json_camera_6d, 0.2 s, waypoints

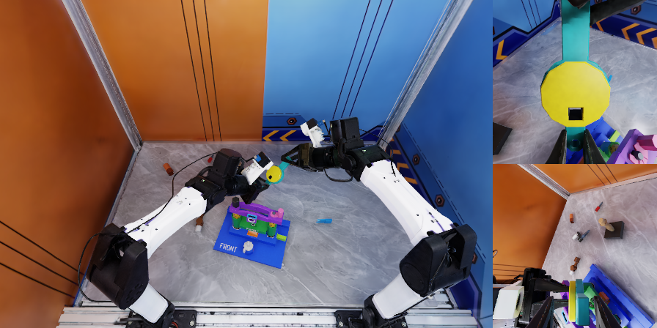R 129 -14 772, -78 5 63, 63 19 76, 36. L 55 65 804, 74 4 67, 49 65 -58, 17. Camera 872, -1 -66 -75
{"right": {"position": [0.129, -0.014, 0.772], "rotation": [0.085, -0.981, 0.175, 0.626, 0.189, 0.757], "gripper": 0.036}, "left": {"position": [0.055, 0.065, 0.804], "rotation": [0.457, -0.762, -0.459, 0.491, 0.646, -0.584], "gripper": 0.017}}

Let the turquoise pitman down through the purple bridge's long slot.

{"right": {"position": [0.128, -0.007, 0.779], "rotation": [0.092, -0.976, 0.199, 0.629, 0.211, 0.748], "gripper": 0.036}, "left": {"position": [0.055, 0.065, 0.804], "rotation": [0.457, -0.762, -0.459, 0.490, 0.647, -0.584], "gripper": 0.000}}
